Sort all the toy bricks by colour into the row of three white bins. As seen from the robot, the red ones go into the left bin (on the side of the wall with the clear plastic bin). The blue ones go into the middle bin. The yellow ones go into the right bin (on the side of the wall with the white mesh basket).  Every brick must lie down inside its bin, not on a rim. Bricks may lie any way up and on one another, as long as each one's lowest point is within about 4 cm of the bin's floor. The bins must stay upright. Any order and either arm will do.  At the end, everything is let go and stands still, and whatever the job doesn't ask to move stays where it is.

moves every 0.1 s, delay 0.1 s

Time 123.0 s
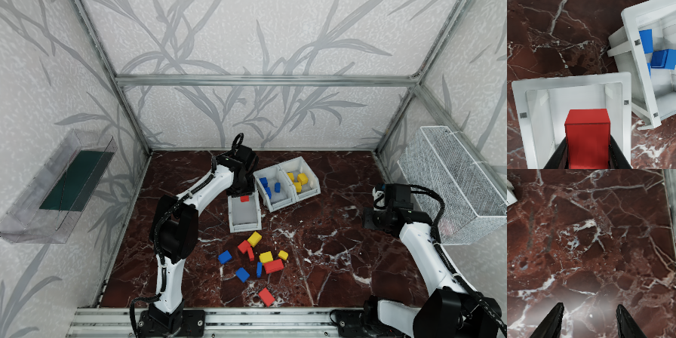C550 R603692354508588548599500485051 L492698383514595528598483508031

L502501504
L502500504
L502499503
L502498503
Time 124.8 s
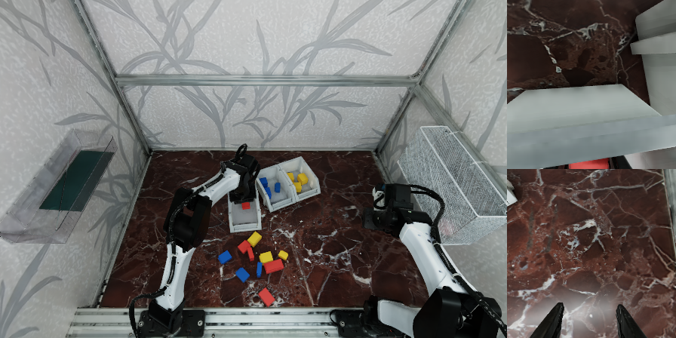C550 R603692354508588548599500485051 L493716385511598518599487511041

L500501497
L499501497
L499501497
L499501497
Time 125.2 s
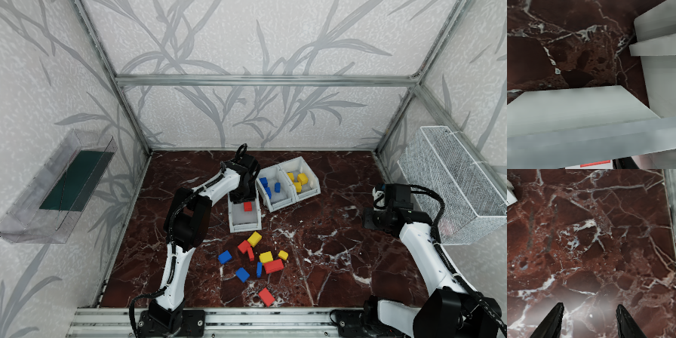C550 R603692354508588548599500485051 L493716385511598518599487511039

L499501497
L499501497
L499501497
L499501497
L499501498
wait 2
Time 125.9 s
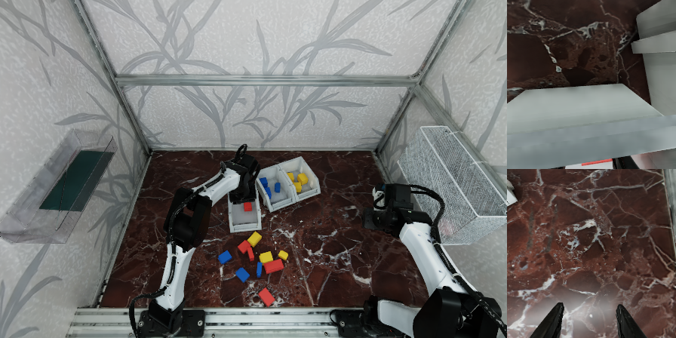C550 R603692354508588548599500485051 L493716384511598518599487511039

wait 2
L501480501504500498500
L501461502508500497500
L502439497512503495500
L503419493516506494500
L507420476518519496500
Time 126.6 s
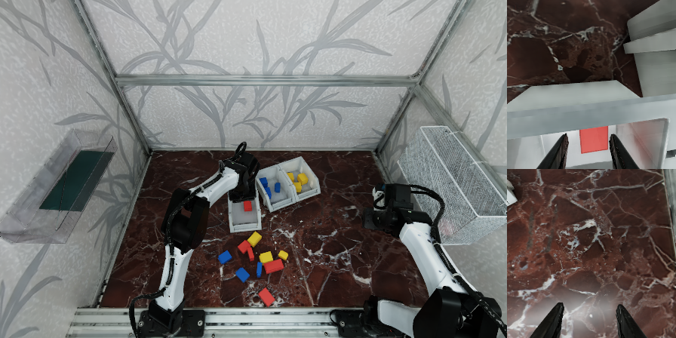C550 R603692354508588548599500485051 L493710384513597521598485509039

L509434460517530500500
L514460444514541506500
L519475440514548508500
L520485440514552509512
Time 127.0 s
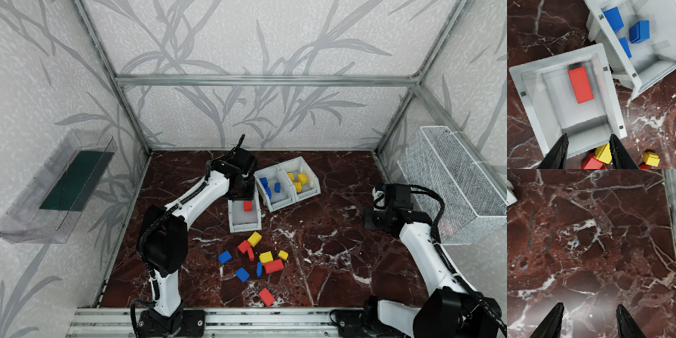C550 R603692354508588548599500485051 L495691369520594529596488473039

L519488442514553509512
L520491444515554507507
L520494444514554506500
L520499443513555506500
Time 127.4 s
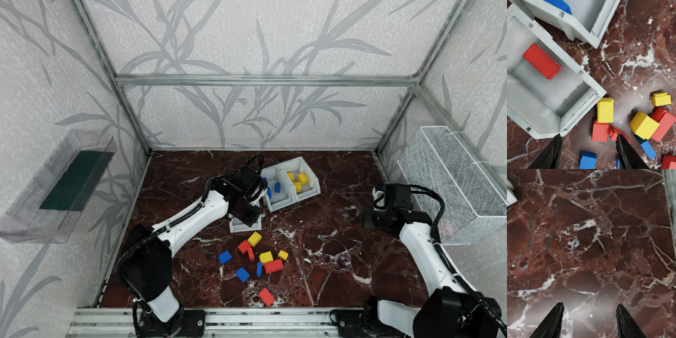C550 R603693354508588548599500485051 L499691351524594525574499433050

L520501443513555505500
L520504443512555504500
L520506442511554503500
L520507443510554501500
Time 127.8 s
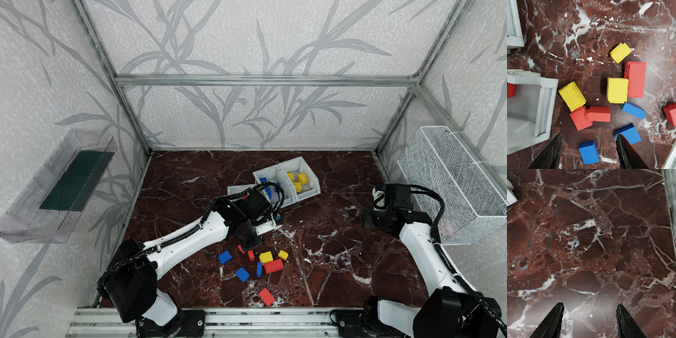C550 R603693354508588548599500485051 L504694332527595516527509404050

L520509443508553501500
L519516443505553501500
L519523442503553503500
L517527443502550503500
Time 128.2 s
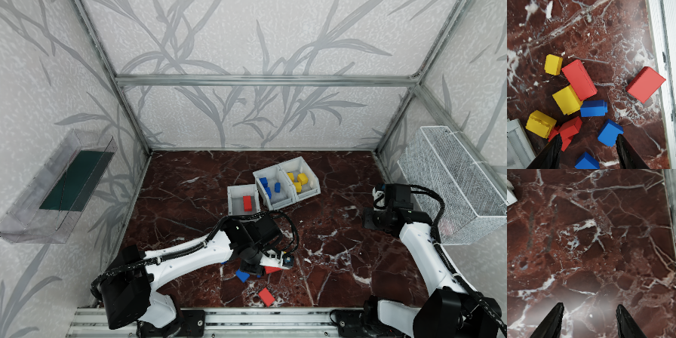C550 R603693354508588548599500485051 L509699313527596505473512405050

L516529446501547503500
L511528462499534502500
L508525476498523502500
L505517488498512500500
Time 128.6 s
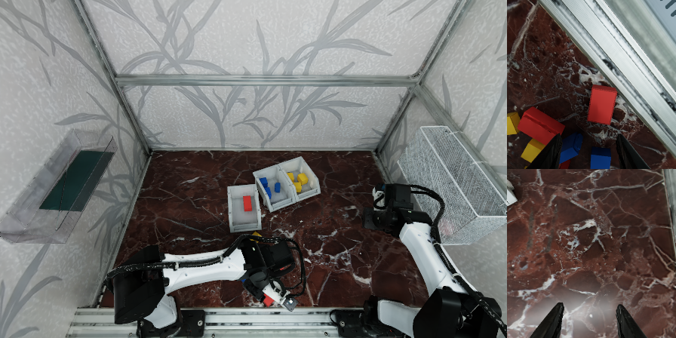C550 R603693354508588548599500485051 L513708298520598493432508427050

L503509492499507499500
L502503493499504498500
L502502493499503498500
L502502493498502498500
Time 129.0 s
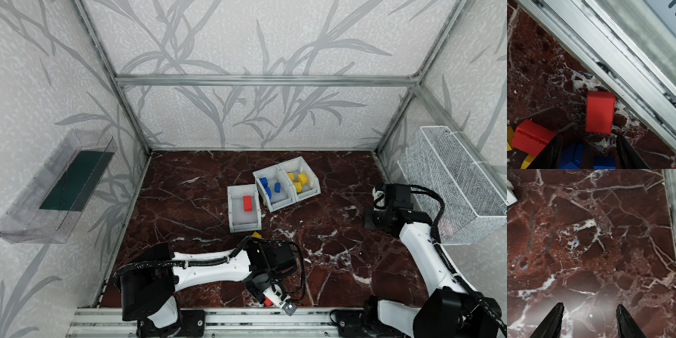C550 R603693354508588548599500485051 L513710298519598492429508430050

L501502493
L501501494
L501500496
L501499498
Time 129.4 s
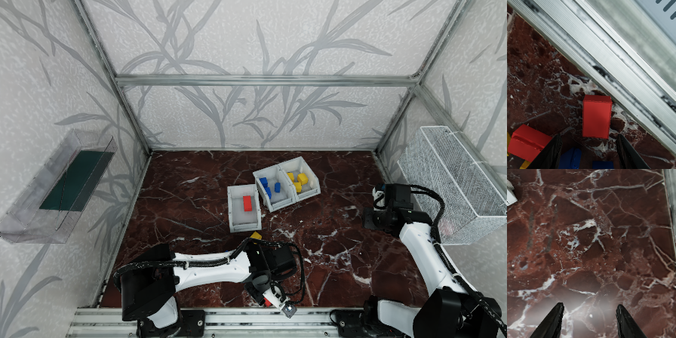C550 R603693354508588548599500485051 L513711297519598490428507431050

hold
hold
hold
L500498501
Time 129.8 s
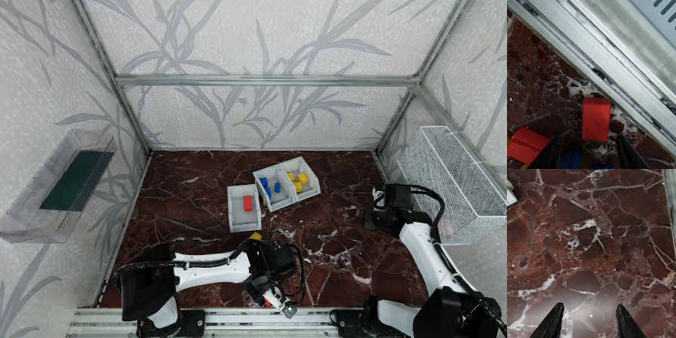C550 R603693354508588548599500485051 L513711296520598490428507431050

L500498501
L500498501
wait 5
L499507499500502503500
L498514497499505505500
L498524497498505507500
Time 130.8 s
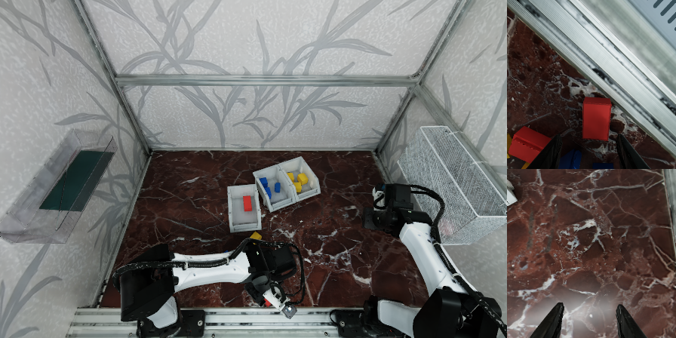C550 R603693354508588548599500485051 L514711296520597490428508431050

L498533497498504509500
L499531497498503508500
L500526498498502507500
L500517499499502504500
